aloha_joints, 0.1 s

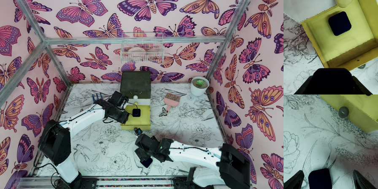R joints 63 75 42 -29 14 22, 170 -54 92, 41 30 -86, 61 -79 2, 83. L joints -33 101 77 -44 -1 -5, 348 80 121, 32 -21 -92, -46 -89 4, 58. Camera -119 -44 907, 64 0 -77, -1 -100 -1
[-0.574, 1.771, 1.349, -0.761, -0.013, -0.091, 0.63, 1.108, 1.306, 0.730, -0.514, 0.248, 0.382, 0.90]

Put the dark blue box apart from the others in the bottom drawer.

[-0.599, 1.811, 1.410, -0.774, -0.099, -0.222, 0.19, 1.203, 1.217, 0.652, -0.619, 0.157, 0.330, 0.90]
